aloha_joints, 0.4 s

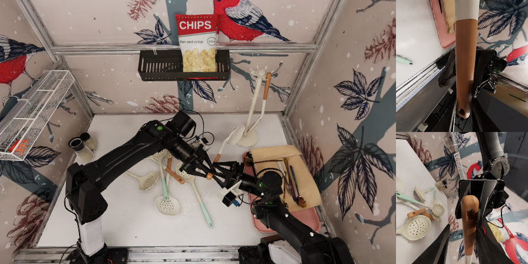R joints 13 59 13 57 -54 -63, 233 -112 248, 38 92 10, 26 -21 94, 43. L joints -44 110 106 -61 60 -47, 208 -95 270, -45 -77 -46, 7 -54 84, 21. Camera -113 -56 874, 64 0 -77, -1 -100 0
[-0.760, 1.923, 1.854, -1.064, 1.051, -0.825, 0.22, 0.228, 1.036, 0.229, 0.988, -0.950, -1.093, 0.45]

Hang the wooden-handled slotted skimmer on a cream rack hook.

[-0.760, 1.923, 1.854, -1.064, 1.051, -0.825, 0.00, 0.247, 1.061, 0.265, 0.994, -0.912, -1.118, 0.45]
